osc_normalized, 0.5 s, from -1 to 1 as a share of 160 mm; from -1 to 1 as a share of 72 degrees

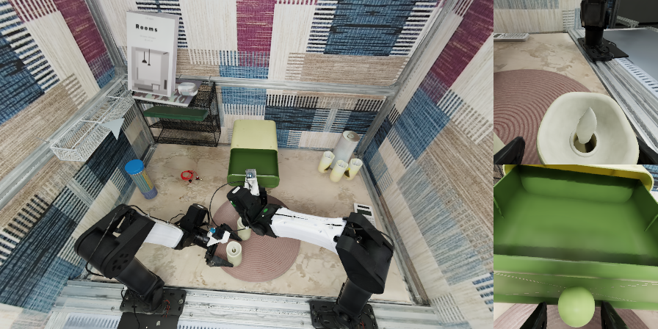R 357 4 170, 91 0 -41, 4 -100 9, 47. L 151 56 72, -24 -95 -23, -97 24 2, 85. Camera -99 6 817, 66 3 -75, 7 -100 1

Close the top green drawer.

[0.550, -0.016, 0.006, 0.001, 0.003, -0.014, -0.01, 0.001, 0.001, -0.001, 0.001, 0.000, -0.002, -0.84]
